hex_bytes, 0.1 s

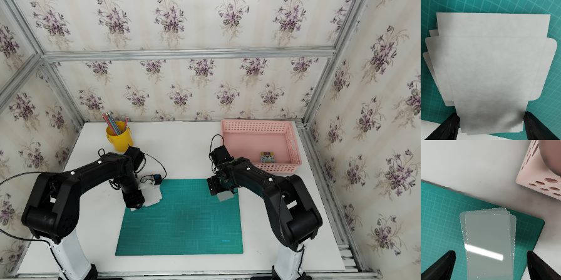R 48 840 465, -9 95 29, 95 0 30, 78. L -296 859 423, 0 100 -1, 40 -1 -91, 68. Camera 881, 0 76 64, 100 0 0

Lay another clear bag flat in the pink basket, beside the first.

7FF7FD81680080080016F800800800800800800481
